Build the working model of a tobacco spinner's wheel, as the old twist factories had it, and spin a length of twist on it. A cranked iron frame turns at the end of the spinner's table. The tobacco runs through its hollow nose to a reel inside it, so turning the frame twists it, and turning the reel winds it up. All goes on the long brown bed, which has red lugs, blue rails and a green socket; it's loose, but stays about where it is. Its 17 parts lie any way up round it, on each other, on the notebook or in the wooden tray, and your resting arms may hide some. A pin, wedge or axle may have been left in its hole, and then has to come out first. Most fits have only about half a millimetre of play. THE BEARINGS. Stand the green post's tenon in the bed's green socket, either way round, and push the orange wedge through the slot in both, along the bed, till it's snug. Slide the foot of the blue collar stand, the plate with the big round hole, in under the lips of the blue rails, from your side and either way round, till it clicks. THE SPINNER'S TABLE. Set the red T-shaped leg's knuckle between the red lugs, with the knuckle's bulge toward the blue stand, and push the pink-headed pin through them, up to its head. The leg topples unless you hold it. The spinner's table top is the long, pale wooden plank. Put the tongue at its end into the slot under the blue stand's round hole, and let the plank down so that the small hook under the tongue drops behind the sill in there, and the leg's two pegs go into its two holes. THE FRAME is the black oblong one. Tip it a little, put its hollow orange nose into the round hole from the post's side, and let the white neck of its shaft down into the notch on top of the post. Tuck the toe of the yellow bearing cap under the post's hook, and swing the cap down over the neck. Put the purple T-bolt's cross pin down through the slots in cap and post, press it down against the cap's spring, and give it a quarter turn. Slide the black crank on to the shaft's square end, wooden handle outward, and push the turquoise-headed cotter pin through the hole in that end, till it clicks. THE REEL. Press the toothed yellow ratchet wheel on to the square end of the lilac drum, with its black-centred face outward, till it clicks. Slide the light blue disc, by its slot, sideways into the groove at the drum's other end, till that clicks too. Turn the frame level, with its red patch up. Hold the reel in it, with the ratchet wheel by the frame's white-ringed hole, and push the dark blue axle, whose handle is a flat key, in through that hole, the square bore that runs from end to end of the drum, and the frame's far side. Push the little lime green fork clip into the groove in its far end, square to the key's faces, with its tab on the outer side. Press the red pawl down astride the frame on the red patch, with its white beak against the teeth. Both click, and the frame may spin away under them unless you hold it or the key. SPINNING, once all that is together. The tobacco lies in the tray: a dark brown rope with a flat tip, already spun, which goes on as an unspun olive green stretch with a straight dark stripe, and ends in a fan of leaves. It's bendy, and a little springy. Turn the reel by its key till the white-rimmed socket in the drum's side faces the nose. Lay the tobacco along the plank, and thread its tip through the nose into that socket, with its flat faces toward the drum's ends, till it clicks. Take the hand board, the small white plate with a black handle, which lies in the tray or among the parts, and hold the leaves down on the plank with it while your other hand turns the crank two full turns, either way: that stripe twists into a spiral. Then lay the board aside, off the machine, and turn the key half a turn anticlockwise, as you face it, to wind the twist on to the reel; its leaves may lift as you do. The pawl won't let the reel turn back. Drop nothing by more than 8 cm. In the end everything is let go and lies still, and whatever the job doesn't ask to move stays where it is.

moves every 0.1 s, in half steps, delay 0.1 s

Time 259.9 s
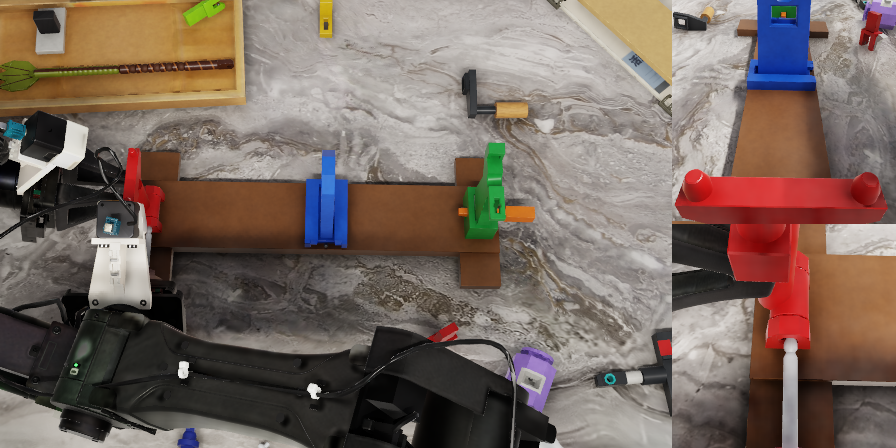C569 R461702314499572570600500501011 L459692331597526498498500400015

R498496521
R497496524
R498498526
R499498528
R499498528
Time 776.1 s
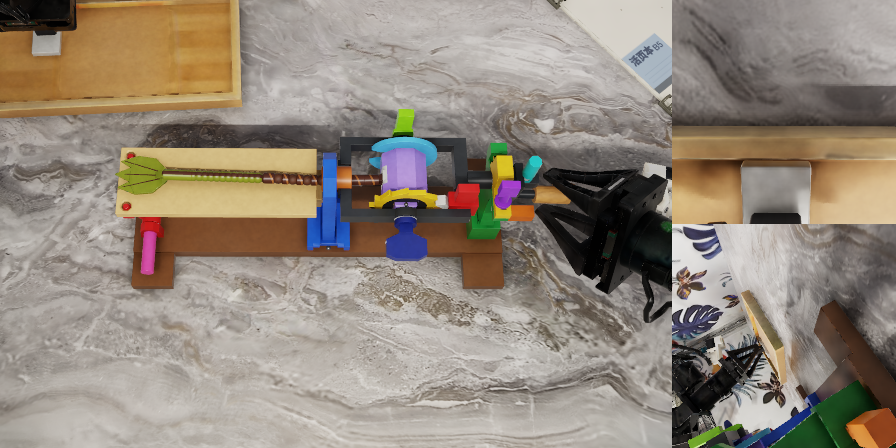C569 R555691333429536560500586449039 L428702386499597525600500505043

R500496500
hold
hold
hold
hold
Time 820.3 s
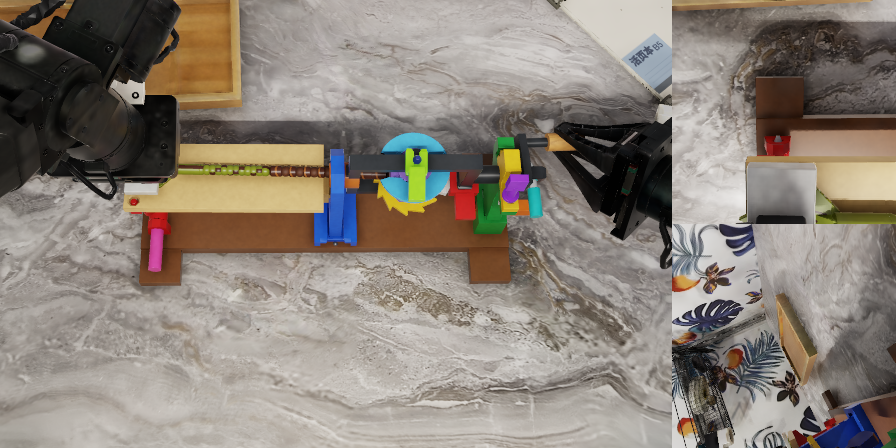C569 R557683343428532561501589454016 L462677335504596528600496499021

R500526491488502499500 L487536484488498508490
R501516493493500499500 L487536484488498508490
R500510496 L487536484488498508490
R500506496 L487536484488498508490
R499504498 L487536484488498508490
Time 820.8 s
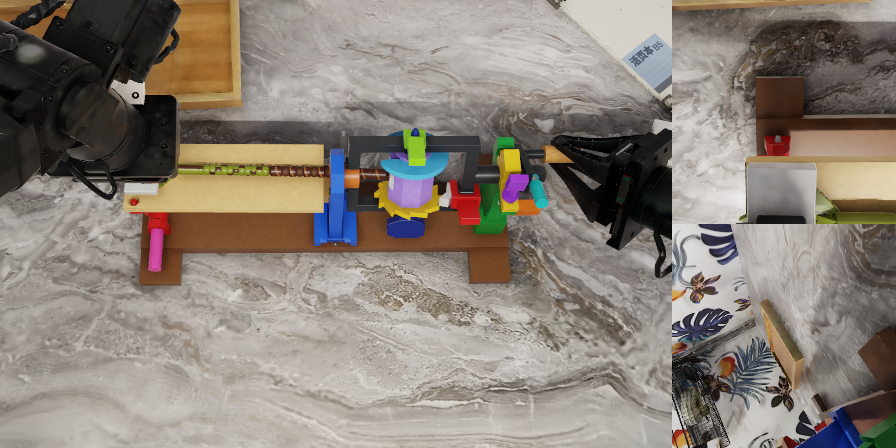C569 R557687342429536560501587450016 L462677335504596528600496499021

L487536484488498508490
L487536484488498508490
L487536484488498508490
L487536484488498508490
L487536484488498508490
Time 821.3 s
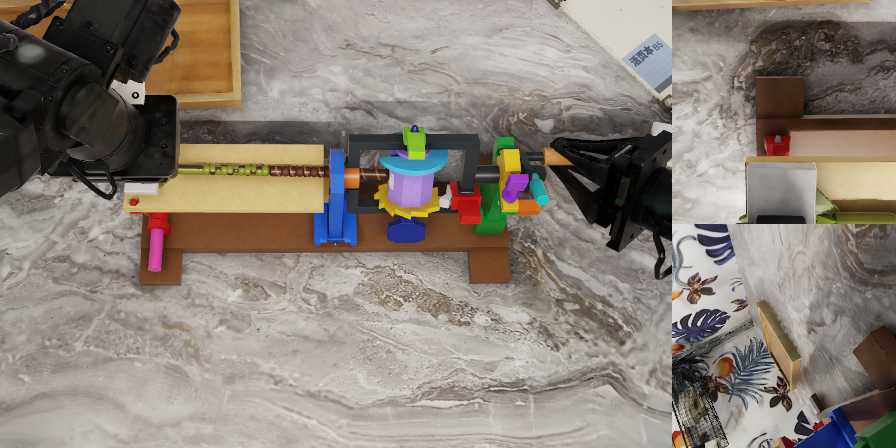C569 R557687342429536560501586449016 L462677335504596528600496499021

L487536484488498508490
R501504497 L487536484488498508490
R501508493 L487538484488498508490
R502512490 L487538484488498508490
R503512487 L487538484488498508490
R503512487 L487538484488498508490
R503510487 L487536484488498508490
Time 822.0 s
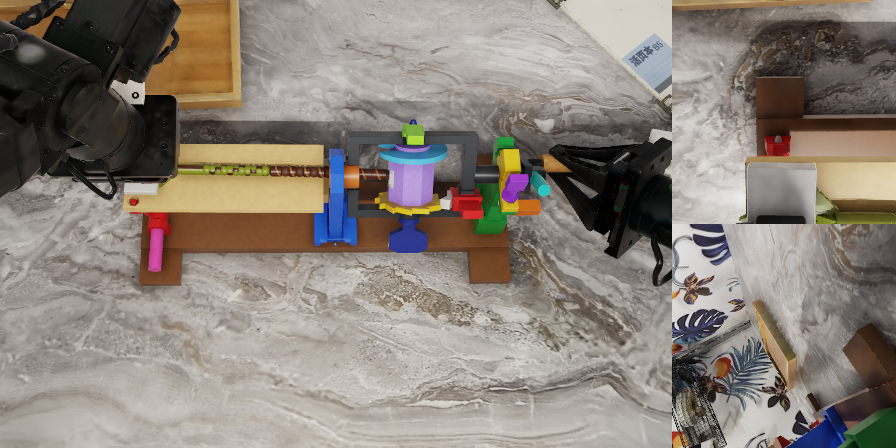C569 R557689340429536560501586449016 L462677335504596528600496499021

R503510485 L487538484488498508490
R502510481 L487536484488498508490
R502510481 L487536484488498508490
R502508479 L487536484488498508490
R502506477 L487536484488498508490
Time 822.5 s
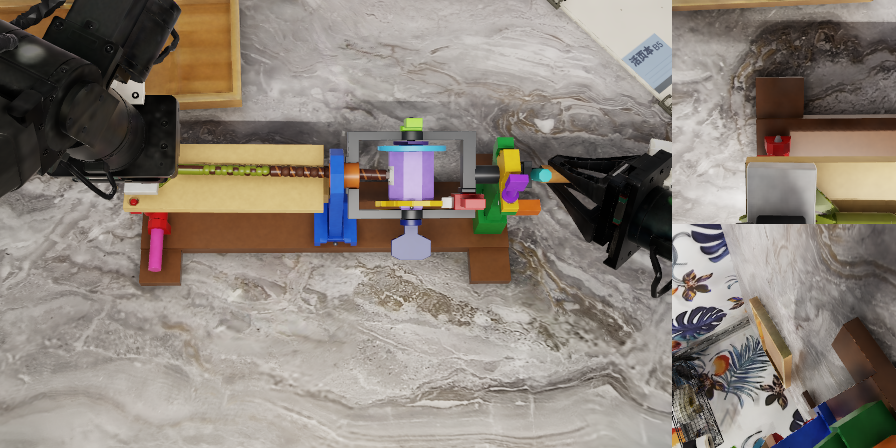C569 R557690338429536560501587450016 L462677335504596528600496499021

R503506476 L487538484488498508490
R502504474 L487536484488498508490
R502502474 L487538484488498508490
R501502472 L487538484488498508490
R500500478 L487538484488498508490
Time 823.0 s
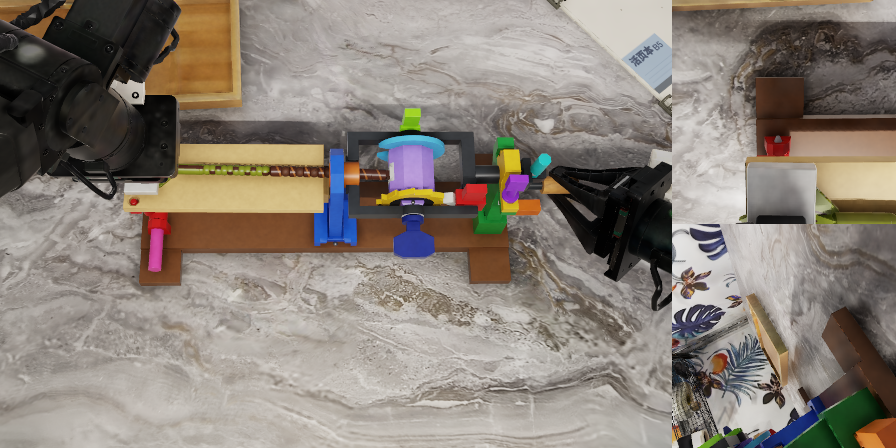C569 R557691335429536561502587451016 L462677335504596528600496499021

R500500482 L487538484488498508490
R500500487 L487536484488498508490
R500500487 L487536484488498508490
R500502487 L487536484488498508490
R500502487 L487536484488498508490
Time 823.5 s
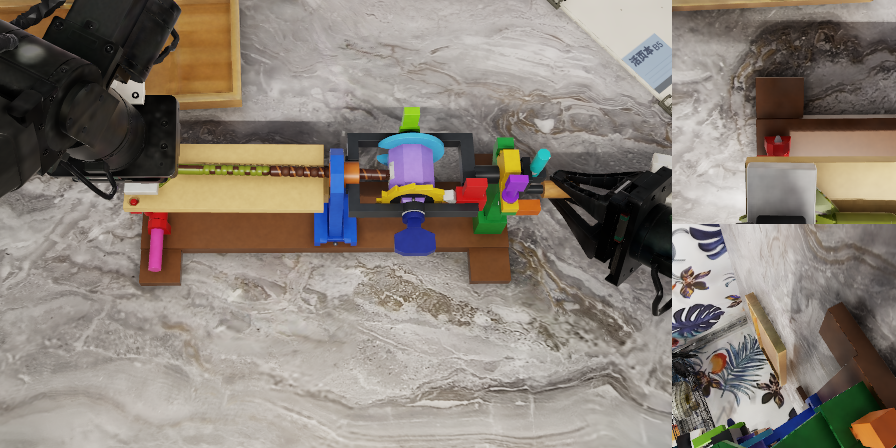C569 R557691335429536561502587451016 L462677335504596528600496499021

R501502488 L487536484488498508490
R500502491 L487536484488498508490
R499502494 L487536484488498508490
R500502496 L487536484488498508490
R500500496 L487538484488498508490
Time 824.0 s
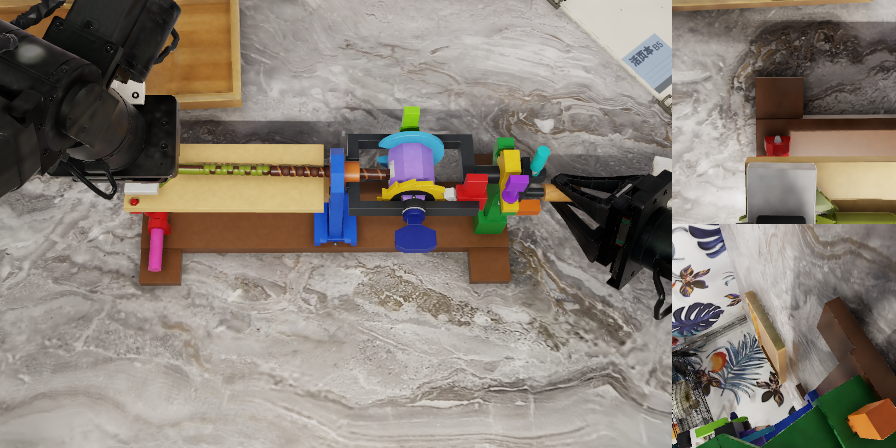C569 R558690334429536561502587451016 L462677335504596528600496499021

L487536484488498508490
L487538484488498508490
L487538484488498508490
L487538484488498508490
L487536484488498508490
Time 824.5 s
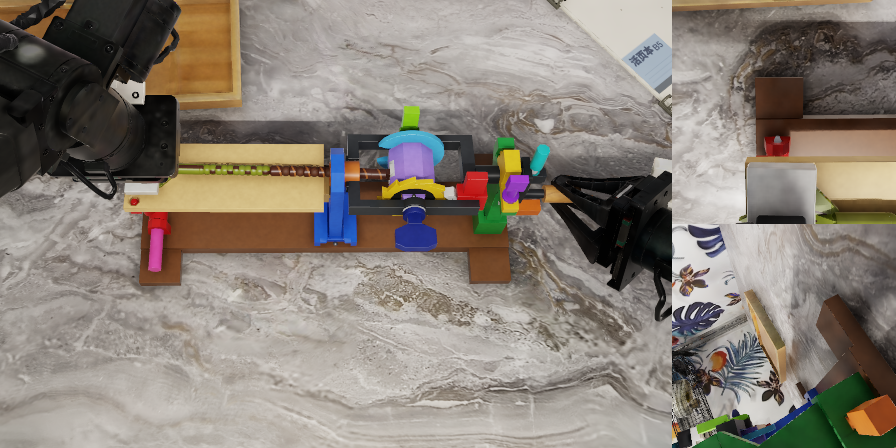C569 R558690333429536560501587450016 L462677335504596528600496499021

L487524484488498508490
L487514484488498508490
L492488484488498508490
L496464484488498508490
L524454481492498506490
L549448477
L572464470501498502490
L579478466
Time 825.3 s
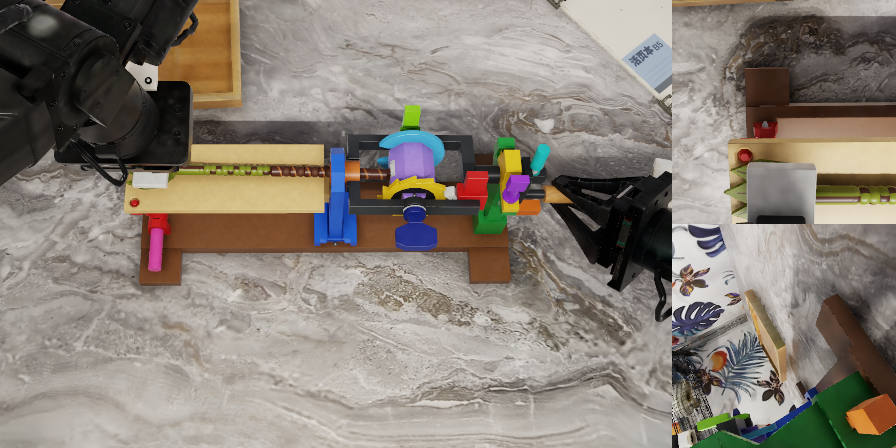C569 R558690333429536560501587450016 L467671333504597525600497498021

L561488471501494502490
L561486478504492503490
L558484481505492502490
L560482485505492502490
L537486490505492502490
